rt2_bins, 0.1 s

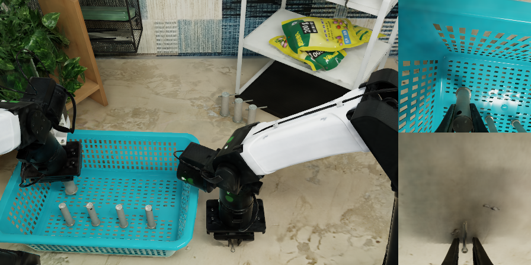R 142 -48 13, -2 -1 -100, 1 -100 1, 19. L 245 285 81, 33 3 -94, 8 -100 0, 19. Camera -244 0 713, 69 2 -72, 2 -100 -2

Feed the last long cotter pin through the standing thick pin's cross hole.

0 128 127 131 128 128 128 200 128 128 128 128 128 128 255
